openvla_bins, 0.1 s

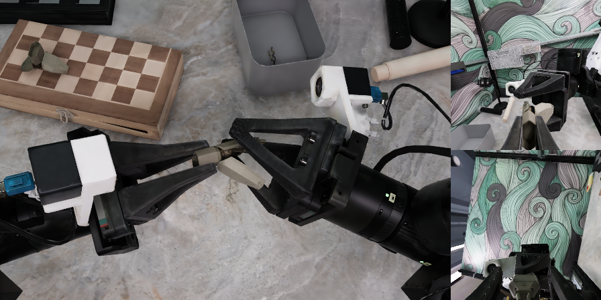R 12 -7 379, -90 -43 -4, -18 30 94, 49. L -23 9 364, 94 -33 -4, 31 93 -22, 14. Camera 630, 2 -44 -90

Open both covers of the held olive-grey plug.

128 128 129 128 129 127 70 128 128 128 128 128 128 0
